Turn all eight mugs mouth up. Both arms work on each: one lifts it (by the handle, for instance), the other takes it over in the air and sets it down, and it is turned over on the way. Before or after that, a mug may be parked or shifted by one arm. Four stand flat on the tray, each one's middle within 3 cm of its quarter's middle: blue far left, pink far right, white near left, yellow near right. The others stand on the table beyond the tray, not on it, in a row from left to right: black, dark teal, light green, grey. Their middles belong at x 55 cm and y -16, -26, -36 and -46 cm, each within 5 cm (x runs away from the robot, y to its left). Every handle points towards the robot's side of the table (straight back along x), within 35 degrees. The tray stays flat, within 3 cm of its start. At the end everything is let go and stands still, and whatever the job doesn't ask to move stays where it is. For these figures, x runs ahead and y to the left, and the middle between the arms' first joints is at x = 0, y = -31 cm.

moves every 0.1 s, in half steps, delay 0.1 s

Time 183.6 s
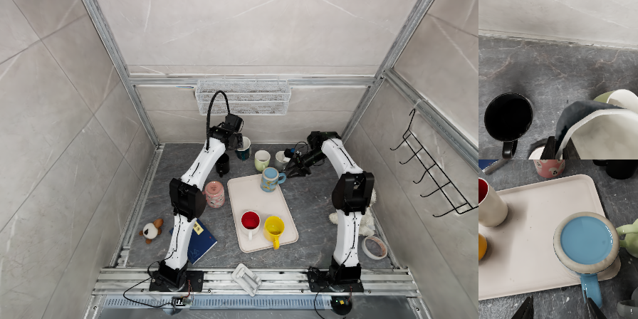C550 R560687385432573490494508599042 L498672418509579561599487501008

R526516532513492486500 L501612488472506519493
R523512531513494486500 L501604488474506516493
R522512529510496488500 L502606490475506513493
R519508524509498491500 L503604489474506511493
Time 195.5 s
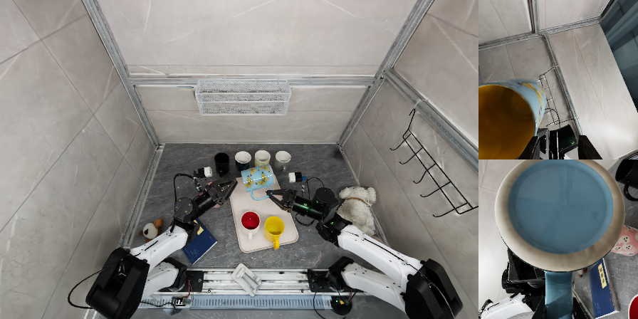C550 R530658344410505544518595526019 L501646349581471550487406468033

R500468500514500509490
R500478500510500506490
R500488500506500503490
R500494500
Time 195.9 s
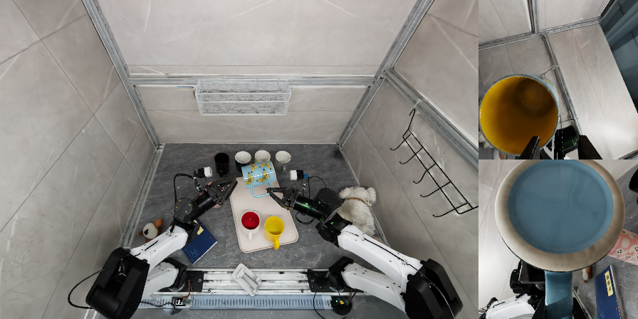C550 R530654344410498544514593533019 L501646349581471550487406468033

hold
R500504500
R500506500
R500506500
R500506500
R500504500
R500504500
R500504500
R500504500
R500504500 L516492512502498504500
R500504500 L529484521
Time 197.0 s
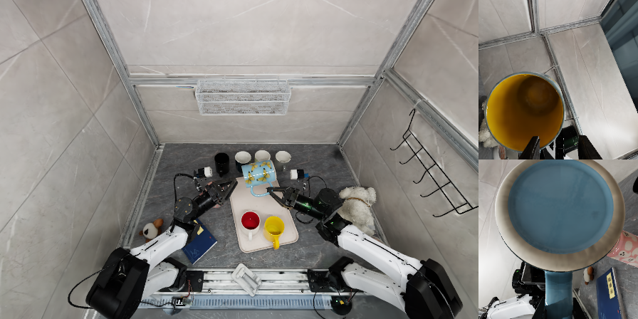C550 R530654344410498544514593533019 L501646349582472550487406468033

R500504500 L536478529503496505500
R500504500 L532480526501496506500
L518492522501494506500
L517496518500494504500
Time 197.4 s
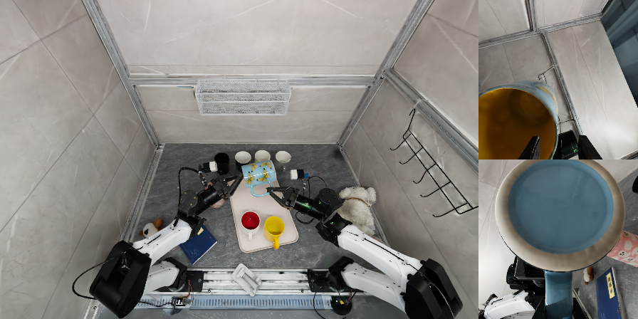C550 R530654344410498544514593533019 L506641352583472549488406467033

L516502517500494504500
L517498516
L515494515
L514494513
